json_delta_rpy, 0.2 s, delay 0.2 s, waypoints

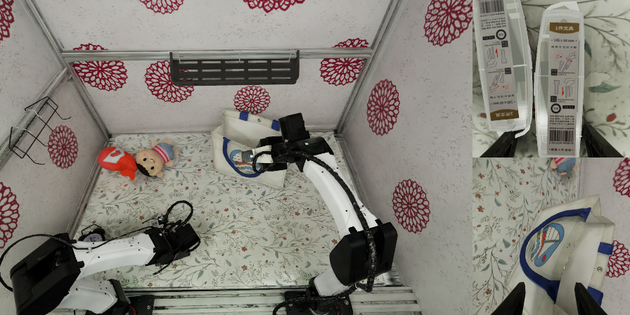R 386 -144 270, 52 48 -71, 78 8 62, 52. L 177 167 15, 38 14 -92, 31 -95 -2, 67. Camera -128 -56 892, 63 -1 -77, -2 -100 -1

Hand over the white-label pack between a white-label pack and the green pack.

{"right": {"position": {"x": -106.1, "y": 17.0, "z": -33.2}, "rotation": {"roll": -5.6, "pitch": -19.1, "yaw": 17.8}}, "left": {"position": {"x": 5.9, "y": -4.8, "z": 3.0}, "rotation": {"roll": -0.8, "pitch": -0.8, "yaw": -1.1}, "grip": 0.74}}
